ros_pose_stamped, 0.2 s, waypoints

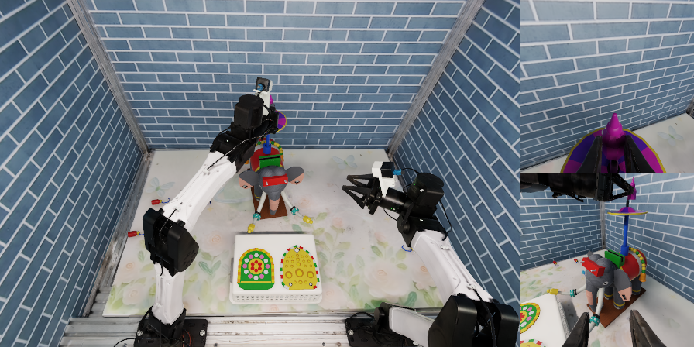R 325 -206 301, 51 86 -6, 86 -51 0, 37. L 531 26 414, 93 -33 -14, -33 -94 -1, 21. Camera -123 63 882, 64 -2 -77, -1 -100 1
right_pose: {position: {x: 0.3251, y: -0.2056, z: 0.3009}, orientation: {x: -0.632, y: -0.359, z: -0.595, w: 0.342}}
right_gripper: {position: 0.0365}
left_pose: {position: {x: 0.5311, y: 0.0261, z: 0.4145}, orientation: {x: 0.745, y: -0.130, z: 0.645, w: 0.109}}
left_gripper: {position: 0.0212}

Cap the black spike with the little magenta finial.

right_pose: {position: {x: 0.3249, y: -0.2055, z: 0.3008}, orientation: {x: -0.633, y: -0.359, z: -0.595, w: 0.342}}
right_gripper: {position: 0.0367}
left_pose: {position: {x: 0.5225, y: 0.0303, z: 0.4182}, orientation: {x: 0.740, y: -0.119, z: 0.653, w: 0.108}}
left_gripper: {position: 0.0155}
